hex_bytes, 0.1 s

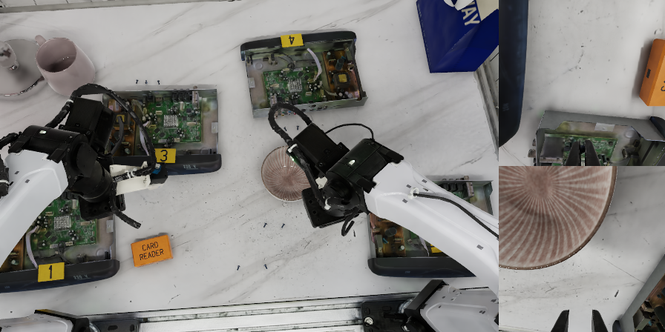R 141 750 167, 1 100 1, 95 -1 30, 18. L -253 752 188, 1 100 -2, 27 -2 -96, 4. Camera 833, 0 95 32, 100 0 0

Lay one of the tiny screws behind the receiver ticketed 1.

7986CA80A80880E7B6CCF6F47308017F9803797FFF
